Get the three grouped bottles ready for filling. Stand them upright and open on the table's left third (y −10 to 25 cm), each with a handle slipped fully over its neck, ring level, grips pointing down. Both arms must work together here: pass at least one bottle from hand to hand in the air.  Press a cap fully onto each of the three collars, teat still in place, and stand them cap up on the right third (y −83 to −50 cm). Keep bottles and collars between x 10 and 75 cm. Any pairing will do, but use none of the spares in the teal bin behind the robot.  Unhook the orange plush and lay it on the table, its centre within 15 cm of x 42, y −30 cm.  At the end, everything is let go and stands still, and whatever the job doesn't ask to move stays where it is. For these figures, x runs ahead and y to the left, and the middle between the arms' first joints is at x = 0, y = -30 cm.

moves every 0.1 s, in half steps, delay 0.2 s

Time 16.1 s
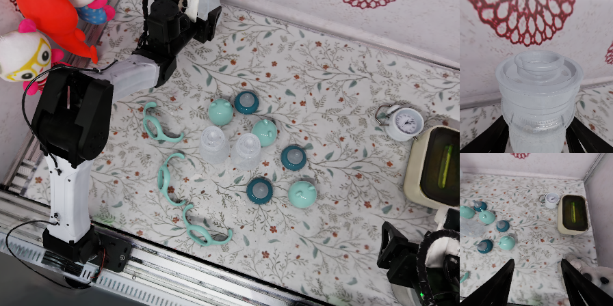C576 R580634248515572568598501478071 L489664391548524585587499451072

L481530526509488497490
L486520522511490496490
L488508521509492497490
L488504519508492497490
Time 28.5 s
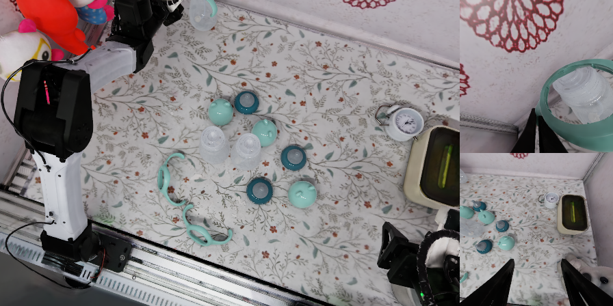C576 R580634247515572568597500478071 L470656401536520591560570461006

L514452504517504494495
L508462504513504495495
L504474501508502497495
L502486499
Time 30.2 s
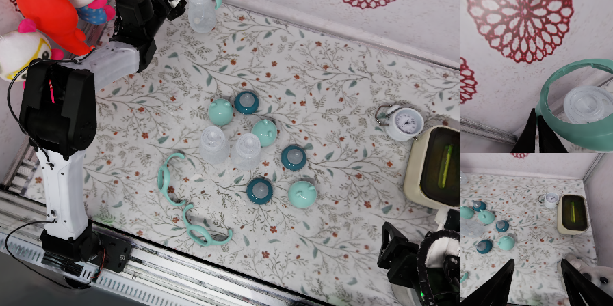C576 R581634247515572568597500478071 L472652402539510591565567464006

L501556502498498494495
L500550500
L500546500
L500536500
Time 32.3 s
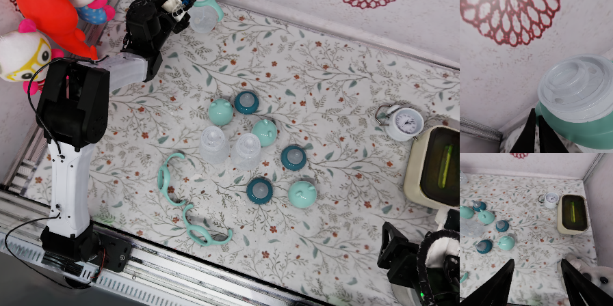C576 R581634247515572568597500477071 L473665403540511591568563463011

L495498504500500500512
L495498504500500500512
L495498504500500500507
L495498504
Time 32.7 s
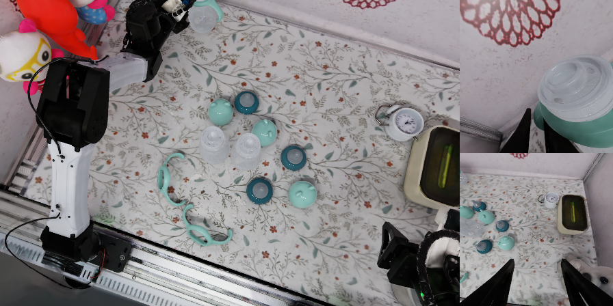C576 R581634247515572568597500477071 L473665403539510591568563463023

L497498503
hold
L496498489496500501500
L493496475494500502500
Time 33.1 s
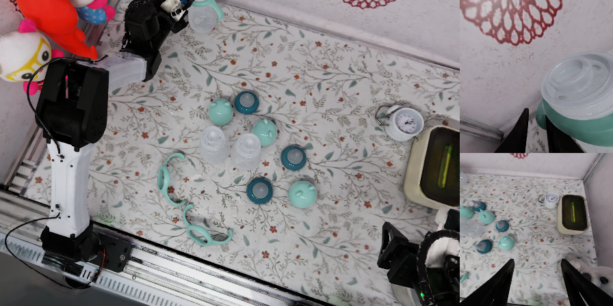C576 R581634247515572568597500477071 L472665403539510591569563464027

L487496462492500503500
L482480455492500503500
L480448450499500503500
L477428447501500502500
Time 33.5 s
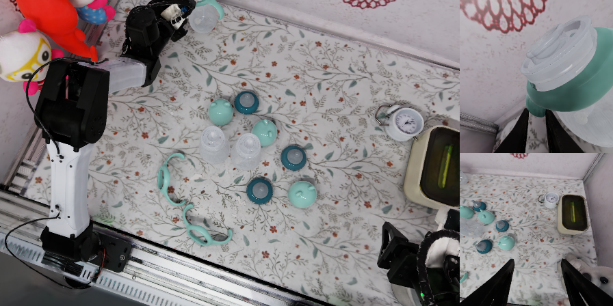C576 R581634247515572568597500477071 L471672399539518591567562459027

L479414427497500499500
L479410410492500496500
L494388392485500488500
L508368385483500481500
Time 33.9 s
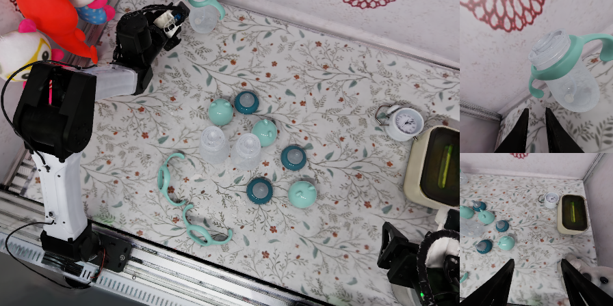C576 R581634247515572568597500477071 L467668390538523590567560457027

L523364373479502478540
L534378361475502477540
L535412346469504477529
L530444337463504479508
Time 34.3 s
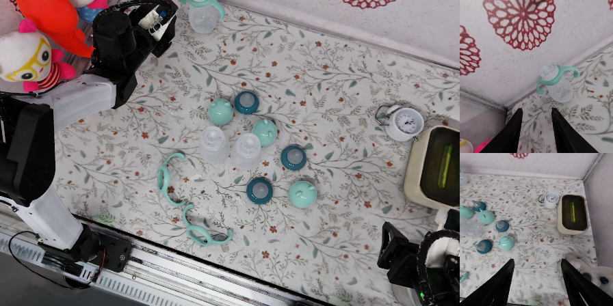C576 R581634247515572568597500477071 L467648373540525588571551453055

L523472331458504483500
L522486327456506484500
L523502323455508486500
L522516321454508489500
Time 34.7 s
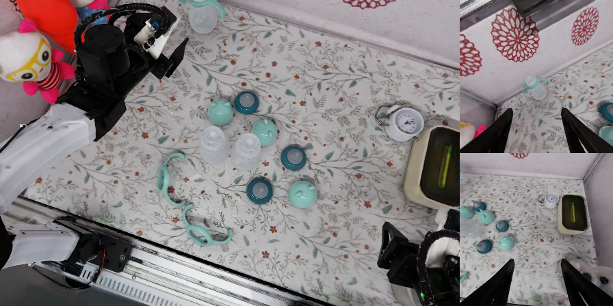C576 R581634247515572568597500477071 L474634348549530582574536443073

L520532321453512493500
L516544323453512498500
L511552337455512503500
L507554349458512506500
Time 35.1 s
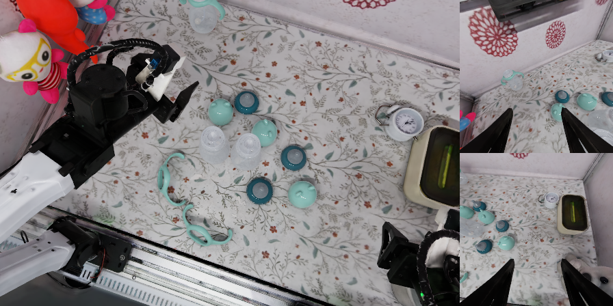C576 R581634247515572568597500477071 L480631321559540570570519431073

L499552377463510509500
L493550394467508509500
L490542423476504510500
L488534441482502508500
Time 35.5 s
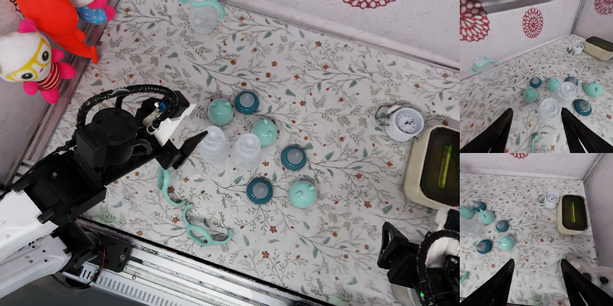C576 R581634247515572568597500477071 L485635299565551556562505422073

L486526465488500508500
L482518479494498506500
L483512487
L485508488
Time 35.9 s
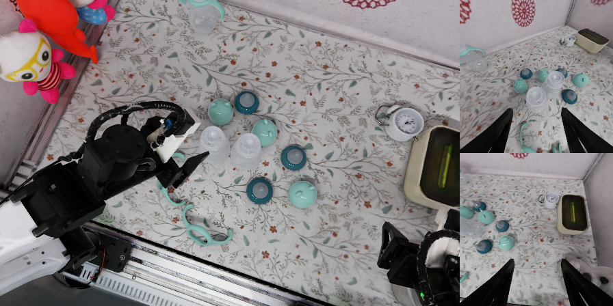C576 R581634247515572568597500477071 L485639291565558549560499420073

L488506489
L488506489
L490504491
L494504496
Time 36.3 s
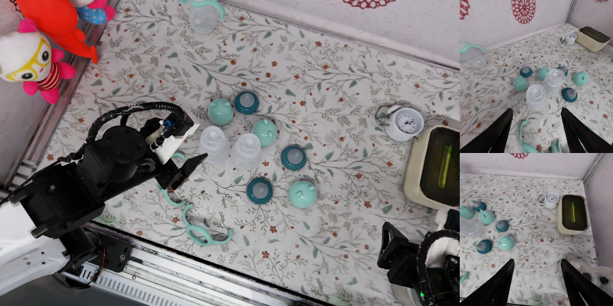C576 R581634247515572568597500477071 L485639291565559548561499420073

L497504499
L498504501
hold
hold
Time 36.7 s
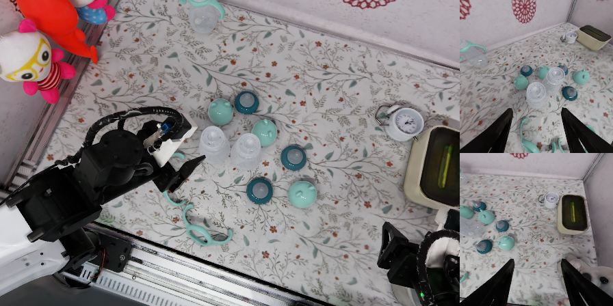C576 R581634247515572568597500477071 L484640290564559549561500421073

hold
hold
L510516509496500506500
L519532517491500510500
L536556530485500518500
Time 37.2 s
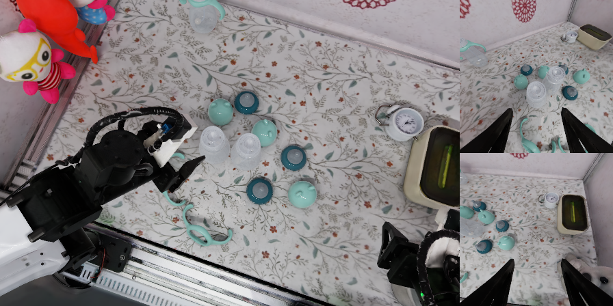C576 R581634247515572568597500477071 L483640290564560549561500421073

L548562540482500521500
L556548544487502517500
L555538542489502512500
L544522534494502506500
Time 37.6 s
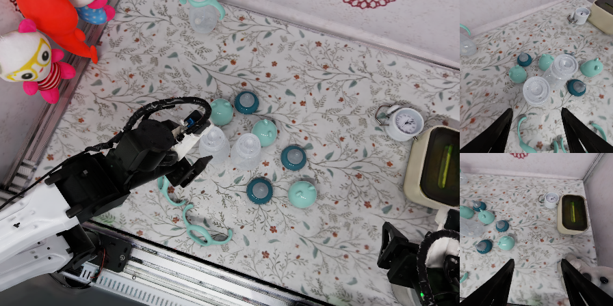C576 R581634247515572568597500477071 L487653293554573542561500421073

L537508527497502503500
L526492520
L520486516
L515484512
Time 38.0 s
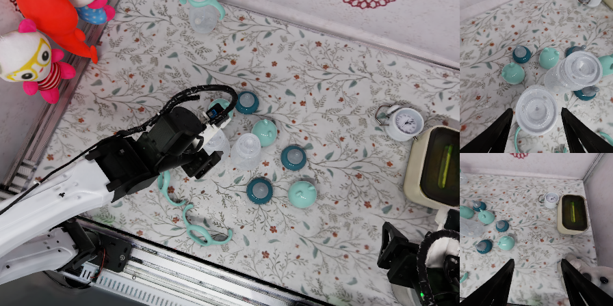C576 R581634247515572568597500477071 L492660297549579537561500421073

L514486510
L514486510
L514486510
L512488509503500497460
L506494506501500497460
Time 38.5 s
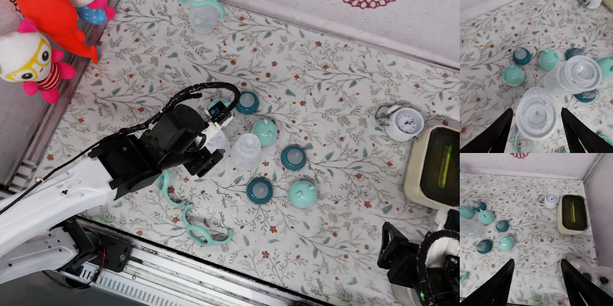C576 R581634247515572568597500477071 L493659297549579537561500421073

L503498503502500499460
L503498503502500499460
L503498503502500499460
L503498501501500497460
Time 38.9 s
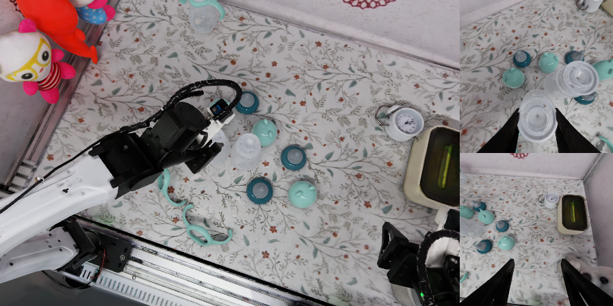C576 R581634247515572568597500477071 L494658298550578538561500421048

L495480504
L489464504
L462436526500494500490
L438414541500488500490
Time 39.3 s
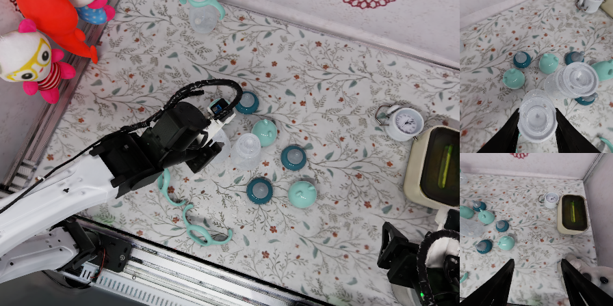C576 R581634247515572568597500477071 L494658299550578538561500421048

L418412575498480501490
L409426598496476501490
L423460618493476505490
L439494629489476506490
